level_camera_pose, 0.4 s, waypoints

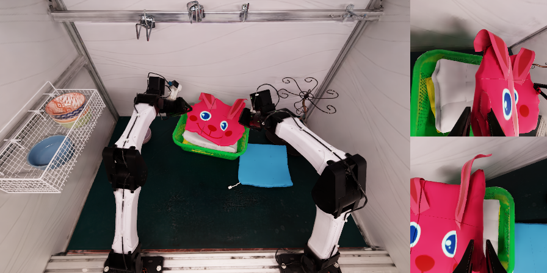R 173 571 577, -21 69 69, 90 40 -13, 18. L -77 557 630, 67 57 48, 74 -58 -34, 19. Camera 793, 0 77 64, 100 0 0
R543643394479569569590540487018 L481639408567557548574442466019

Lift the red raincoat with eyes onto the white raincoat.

R538642398477568570590542490000 L477641409566559545574440470000
